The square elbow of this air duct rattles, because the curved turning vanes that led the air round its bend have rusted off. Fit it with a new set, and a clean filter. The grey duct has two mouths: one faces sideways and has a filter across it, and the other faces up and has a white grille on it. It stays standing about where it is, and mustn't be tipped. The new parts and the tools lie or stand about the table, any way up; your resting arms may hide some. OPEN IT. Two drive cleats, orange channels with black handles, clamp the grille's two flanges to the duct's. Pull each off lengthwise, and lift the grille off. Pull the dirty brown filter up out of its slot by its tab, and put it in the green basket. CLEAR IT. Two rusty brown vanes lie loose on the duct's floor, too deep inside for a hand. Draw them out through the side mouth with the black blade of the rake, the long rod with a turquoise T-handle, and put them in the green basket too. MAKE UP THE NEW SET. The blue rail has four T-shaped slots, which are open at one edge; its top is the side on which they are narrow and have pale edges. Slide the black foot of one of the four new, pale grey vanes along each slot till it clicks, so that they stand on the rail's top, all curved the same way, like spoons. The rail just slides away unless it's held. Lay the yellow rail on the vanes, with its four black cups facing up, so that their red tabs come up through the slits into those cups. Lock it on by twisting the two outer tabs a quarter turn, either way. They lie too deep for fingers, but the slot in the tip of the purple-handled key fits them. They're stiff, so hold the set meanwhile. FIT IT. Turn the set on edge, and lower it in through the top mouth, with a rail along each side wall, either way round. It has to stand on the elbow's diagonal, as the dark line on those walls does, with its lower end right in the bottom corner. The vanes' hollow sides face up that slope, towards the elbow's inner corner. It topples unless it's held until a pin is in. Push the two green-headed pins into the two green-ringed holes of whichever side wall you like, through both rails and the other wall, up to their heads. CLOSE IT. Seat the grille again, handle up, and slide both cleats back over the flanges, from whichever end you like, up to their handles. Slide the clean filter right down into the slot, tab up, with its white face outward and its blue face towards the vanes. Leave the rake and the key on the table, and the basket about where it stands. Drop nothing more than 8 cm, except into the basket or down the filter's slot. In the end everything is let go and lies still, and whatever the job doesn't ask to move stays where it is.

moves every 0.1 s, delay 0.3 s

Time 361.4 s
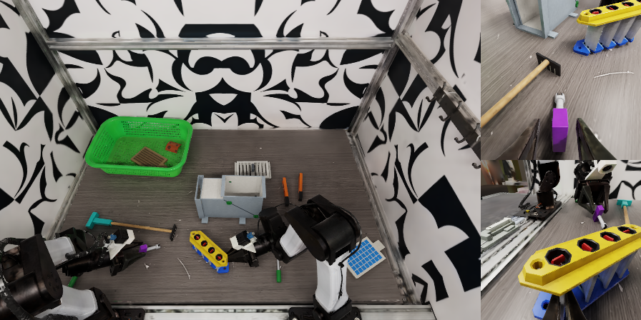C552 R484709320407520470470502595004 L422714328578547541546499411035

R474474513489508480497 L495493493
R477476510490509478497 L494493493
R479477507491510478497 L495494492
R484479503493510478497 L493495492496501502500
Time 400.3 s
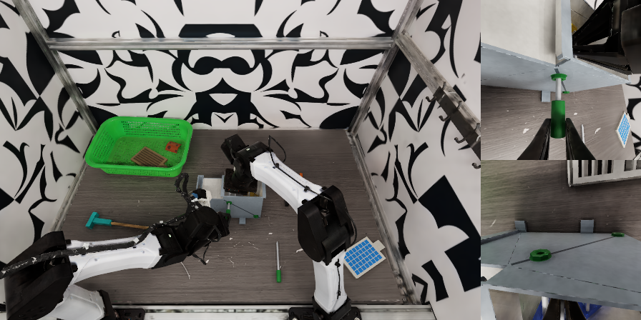C552 R494695369481596519598519497004 L489695346547559566579439497013

L501501509
L501501509
L501501509
L500500500500500500490
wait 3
L501500499
L501500498
L501500498500498501490
L501500497
L501500499501497501490
L499500503501496501490
L498500504501496500490
L498499505501496500490
L500499505501497500490
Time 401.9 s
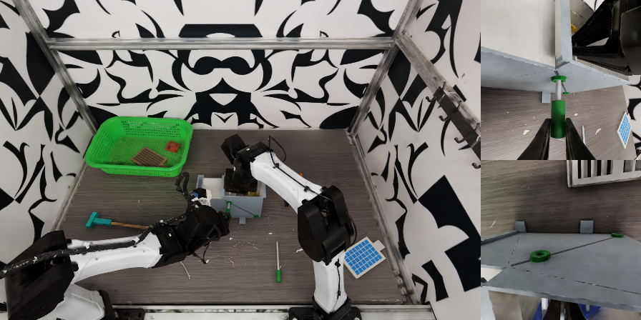C552 R494695369481596519598519497004 L489695347547559566580440497013

L500499506501497500490
L500499507501497500490
L500499508501497500490
L500499509501497500490
L500498510501497500490
L500498511501497500490
L500498511501497500490
L500498511501496500490
L500498511501496500490
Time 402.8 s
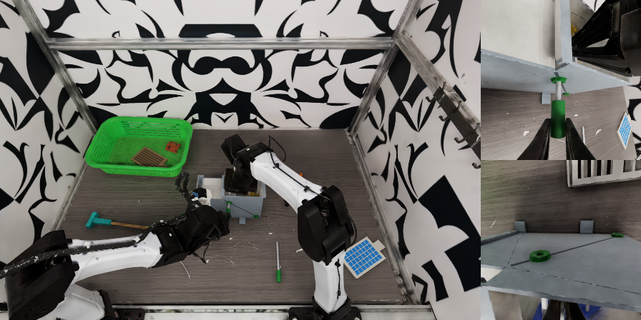C552 R494695369482596519598519497004 L489695347547559566580440497013

L500500500500500500490
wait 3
L501500499500499500509
L502500498
L501500499500498500500
L501500500
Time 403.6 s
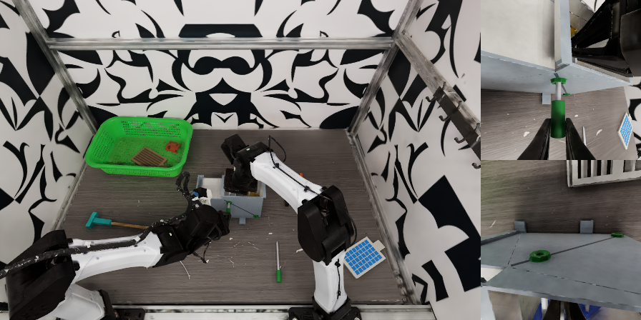C552 R494695369482596519598519497004 L489695347547559566580440496013

L500499503
L500499505500497500500
L500499507500497500500
L500499508500497500500
L500498510500497499500
L500498511501497499500
L499498512501497500500
L499497513501496500500
L499497513501496500500
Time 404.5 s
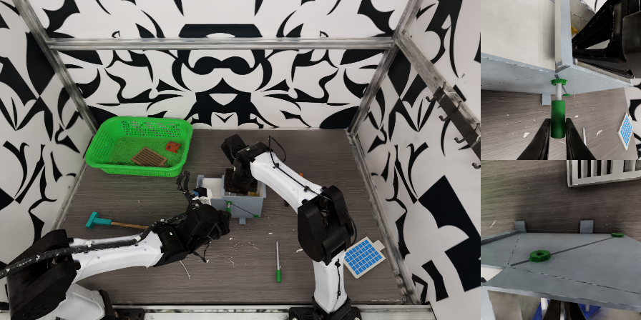C552 R494695369482596519598519497004 L489695348547559566580440497014

L499497512501497500500
L499497512501497500500
L499497512501497500500
L499497513501497500500
